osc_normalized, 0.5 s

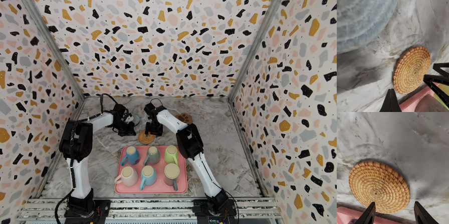R 397 24 30, 0 25 -97, -1 -97 -25, 56. L 401 135 35, 8 -50 -86, -2 -86 51, 0. Camera -137 -56 886, 65 -2 -76, -1 -100 2

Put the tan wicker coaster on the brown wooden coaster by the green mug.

[-0.002, -0.002, -0.057, 0.000, 0.000, 0.000, -0.21, -0.002, -0.001, -0.074, 0.000, -0.001, 0.006, 1.00]
